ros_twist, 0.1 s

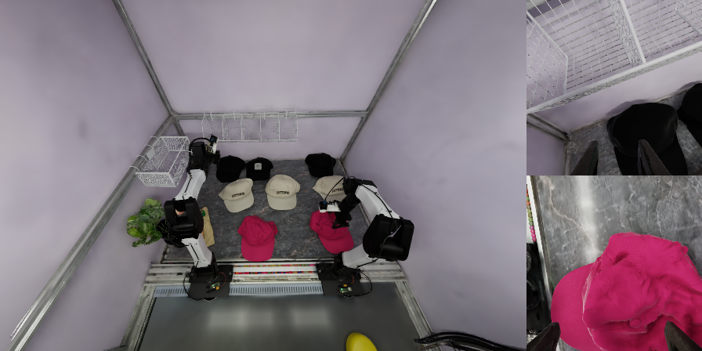R 215 -300 118, -18 32 -93, 97 -9 -22, 90. L 573 328 274, 93 -9 -35, -21 -93 -31, 31. Camera -104 60 872, 63 -1 -77, -2 -100 0

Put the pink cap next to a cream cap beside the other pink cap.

right_twist: {linear: {x: 0.000, y: 0.000, z: 0.000}, angular: {x: 0.00, y: 0.00, z: 0.00}}
right_gripper: {position: 0.091}
left_twist: {linear: {x: 0.000, y: 0.000, z: 0.000}, angular: {x: 0.00, y: 0.00, z: 0.00}}
left_gripper: {position: 0.031}
